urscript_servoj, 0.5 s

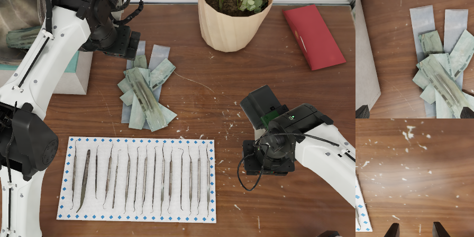R joints 28 81 57 -62 -1 29, 205 -198 88, -1 0 -100, -3 -100 0, 35. L joints -20 131 132 -75 -3 -9, 479 141 154, 27 -5 -96, -20 -98 -1, 92. Camera -2 -1 850, 40 -1 -92, -1 -100 1
servoj([0.4812, 1.4197, 0.9922, -1.0880, -0.0187, 0.5124]) # right
rq_move(158) # right
servoj([-0.3545, 2.2842, 2.3095, -1.3122, -0.0458, -0.1486]) # left
rq_move(1) # left

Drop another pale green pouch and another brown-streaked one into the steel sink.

rq_move(157) # right
servoj([-0.4250, 2.4812, 2.4334, -1.4342, -0.0285, -0.4949]) # left
rq_move(0) # left
